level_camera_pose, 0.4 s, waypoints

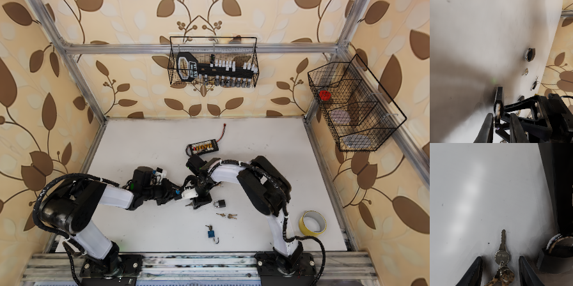R -94 877 390, -40 90 -16, -34 2 94, 38. L -154 854 429, 77 56 31, 51 -83 22, 15. Camera 892, -1 78 63, 100 1 0
R477719347460590484466502594038 L461713357577556531551417522015

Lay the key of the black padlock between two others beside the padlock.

R476718348459590484467502594039 L458715356578555531550416522014
